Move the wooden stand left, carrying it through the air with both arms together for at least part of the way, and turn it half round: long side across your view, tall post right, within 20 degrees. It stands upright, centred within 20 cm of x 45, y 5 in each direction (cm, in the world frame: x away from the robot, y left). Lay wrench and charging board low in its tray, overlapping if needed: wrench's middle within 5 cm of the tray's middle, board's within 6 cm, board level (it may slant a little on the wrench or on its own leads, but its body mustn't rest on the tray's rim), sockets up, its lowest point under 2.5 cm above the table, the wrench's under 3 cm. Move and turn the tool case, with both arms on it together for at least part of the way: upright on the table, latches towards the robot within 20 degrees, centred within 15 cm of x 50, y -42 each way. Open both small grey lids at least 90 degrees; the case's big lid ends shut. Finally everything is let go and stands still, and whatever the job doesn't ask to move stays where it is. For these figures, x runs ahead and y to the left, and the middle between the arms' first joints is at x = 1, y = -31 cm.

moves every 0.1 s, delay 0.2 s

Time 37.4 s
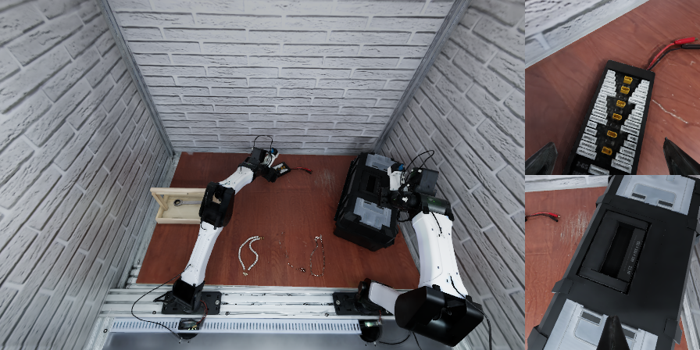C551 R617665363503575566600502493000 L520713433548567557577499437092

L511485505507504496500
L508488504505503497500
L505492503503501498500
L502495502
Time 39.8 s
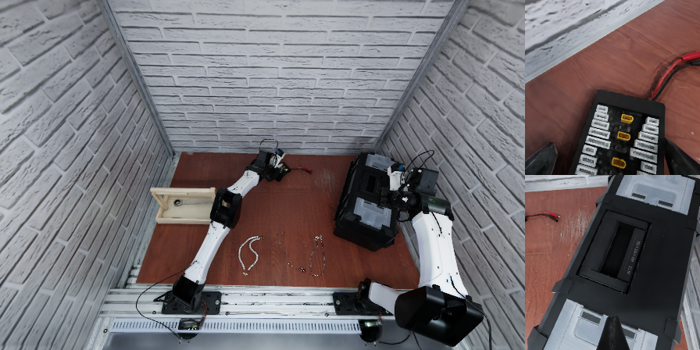C551 R617665363503575566600502493000 L530722442554559560573501432075

L496526496496499502460
L496524496496499502460
L496522495496499502460
R509503492499493497500 L496509495496499502490
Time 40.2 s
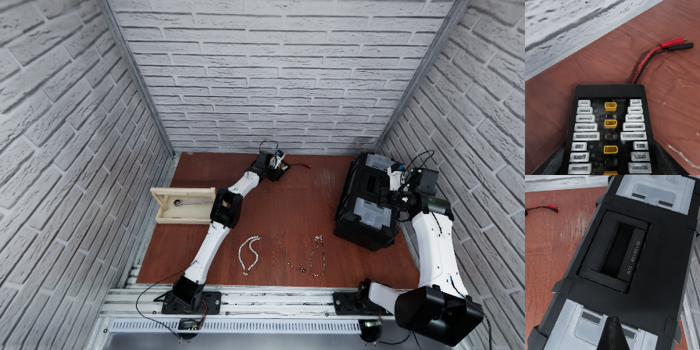C551 R617665363503575566600502493000 L530722442555558560573501432068

R517506483497485495500 L496495495496499502490
R523508476495478493500 L494486492496499502508
R518510473494471493500 L493476489496499502500
R509509477495470494500 L486477476494501506500
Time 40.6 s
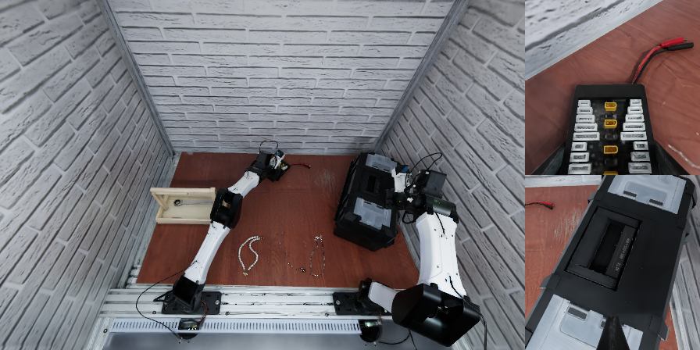C551 R624666359504576565600497497000 L530722442555558560573501432068

R504504481497471494500 L480479465493504509500
R501500484498472495500 L477480458494506511500
R498497489499478497500 L481482468497506509500
R501498489499479497500 L482483468497507510500
